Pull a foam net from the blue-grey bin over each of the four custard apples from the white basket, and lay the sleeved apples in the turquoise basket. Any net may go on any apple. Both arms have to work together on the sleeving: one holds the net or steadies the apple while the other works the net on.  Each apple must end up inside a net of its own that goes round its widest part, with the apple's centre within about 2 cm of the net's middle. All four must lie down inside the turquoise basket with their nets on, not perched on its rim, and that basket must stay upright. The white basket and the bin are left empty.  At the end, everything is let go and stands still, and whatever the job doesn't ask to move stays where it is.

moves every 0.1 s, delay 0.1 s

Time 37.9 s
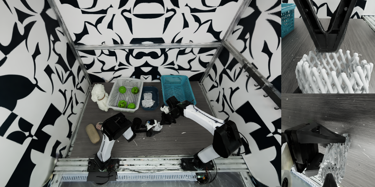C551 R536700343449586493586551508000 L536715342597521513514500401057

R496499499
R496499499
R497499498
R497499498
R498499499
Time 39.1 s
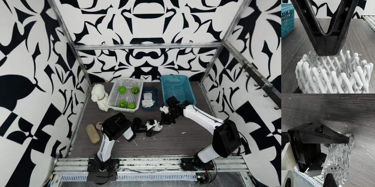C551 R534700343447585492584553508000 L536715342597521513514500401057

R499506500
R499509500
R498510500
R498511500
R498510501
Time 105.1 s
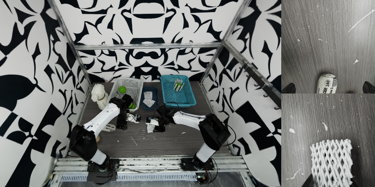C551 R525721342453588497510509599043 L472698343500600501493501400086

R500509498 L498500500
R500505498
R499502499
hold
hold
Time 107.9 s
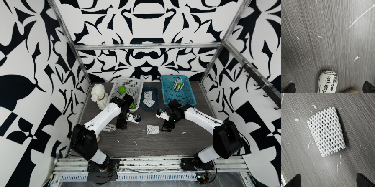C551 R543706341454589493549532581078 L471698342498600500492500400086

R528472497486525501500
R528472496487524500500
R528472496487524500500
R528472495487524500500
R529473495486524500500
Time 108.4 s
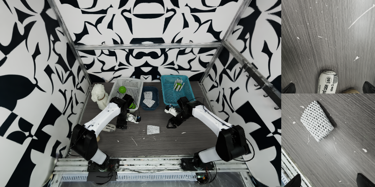C551 R555699342452588493571543555078 L471698342498600500492500400086

R529473494486524500500
R529474494486524500500
R528474493486524500500
R528473492486524500500
R518478492490516500500
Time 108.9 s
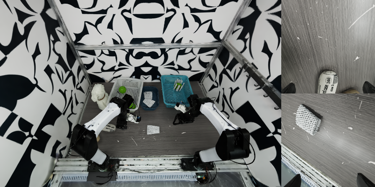C551 R566693342451587493584550522078 L471698342498600500492500400086

R509483493494509500500
R503488493497504500500
R502490495
R501490498
R501490498
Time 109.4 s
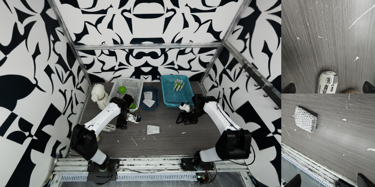C551 R569691341450586491586550512078 L471698342498600500492500400086

R501491499 L514502500
R501493499 L529505500
R500497499 L539507500
L541508501
L540508502500496499500
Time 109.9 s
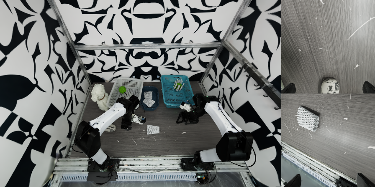C551 R569689340450586492585550512078 L482700342498600500488499401086

L540507503501495499500
L540507503500495499500
L541507502500495499500
L540507502500495499500
L540508501500495500500
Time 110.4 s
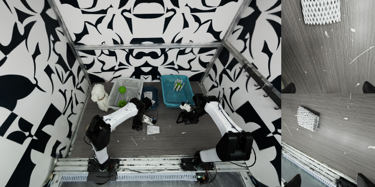C551 R569689340450586492585550512078 L502703343499600500488500401086

L540508501500496500500
L537508501500496500500
L524506500500496501500
L518505500500496501500
L515504501500496501500
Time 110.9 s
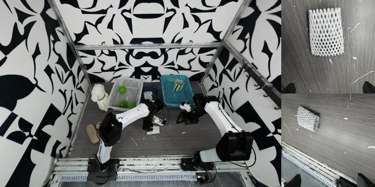C551 R569689340450586492585550512078 L515706343500600501489501401086

L515505500499497501500
L512506499499497502500
L509505498499498503500
L506504498499498503500
L505503499499498502500
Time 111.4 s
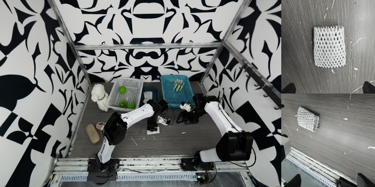C551 R569689340450586492585550512078 L522707343501600501490501400086

L503504499499498502500
L504504499499498503500
L504505498499498503500
L501504498499498503500
L497504498499498503500
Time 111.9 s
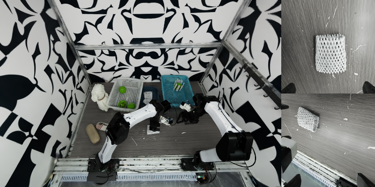C551 R569689340450586492585550512078 L525707343501600501490501400086

L495503499499498502500
L496502500
L496502500
L496502500
L496502500
L496502500
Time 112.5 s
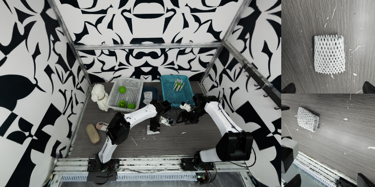C551 R569689340450586492585550512078 L525707343500600500492500400086

L497502500
L498502500
L498502500
L498502500
hold
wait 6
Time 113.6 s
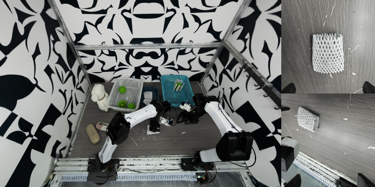C551 R569689340450586492585550512078 L524708342499600500492500400086

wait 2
L502514501
L503527501
L503528502
L506528504
L508524506502499498500
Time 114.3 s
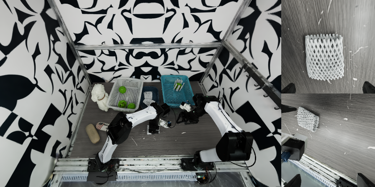C551 R569689340450586492585550512078 L523717342497600498492498400086

L508522505502499498500
L507517505502499498500
L505514504
L505512504
L504511504
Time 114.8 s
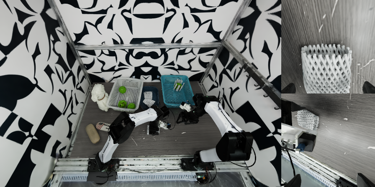C551 R569689340450586492585550512078 L523723342498600499492499400086

L504511504
L503511503
L503511502
L503510502
L503507503
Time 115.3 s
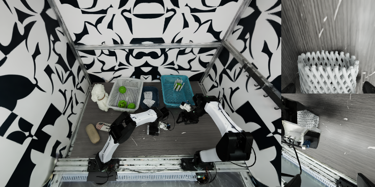C551 R569689340450586492585550512078 L524727342498600499492499400086

L503504503
L502502502
L502501502
L501502501
L501501501
L501501501
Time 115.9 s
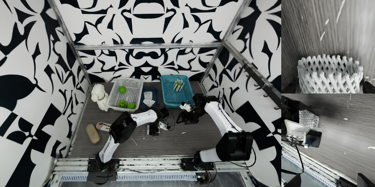C551 R569689340450586492585550512078 L524728343499600500492500400086

hold
hold
hold
hold
R500500500500500500460 L500500500500500500460
